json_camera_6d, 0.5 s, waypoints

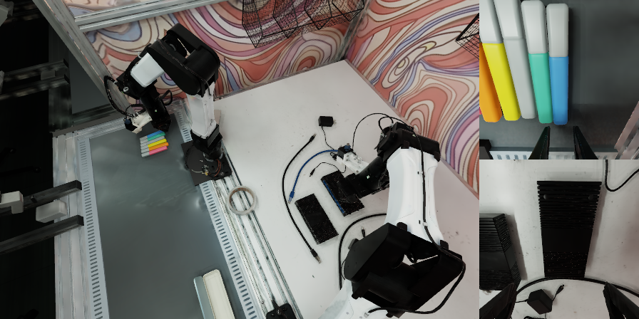R 337 96 650, 0 50 87, 92 -33 19, 89. L -287 -123 851, -1 47 89, -45 -79 41, 23. Camera 710, 0 -47 -88
{"right": {"position": [0.337, 0.096, 0.650], "rotation": [-0.382, -0.803, 0.458, 0.924, -0.331, 0.191], "gripper": 0.089}, "left": {"position": [-0.287, -0.123, 0.851], "rotation": [-0.892, 0.398, -0.215, -0.452, -0.791, 0.413], "gripper": 0.023}}

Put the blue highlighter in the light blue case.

{"right": {"position": [0.337, 0.096, 0.650], "rotation": [-0.381, -0.804, 0.456, 0.924, -0.330, 0.191], "gripper": 0.090}, "left": {"position": [-0.313, -0.107, 0.849], "rotation": [-0.885, 0.414, -0.214, -0.466, -0.777, 0.423], "gripper": 0.023}}
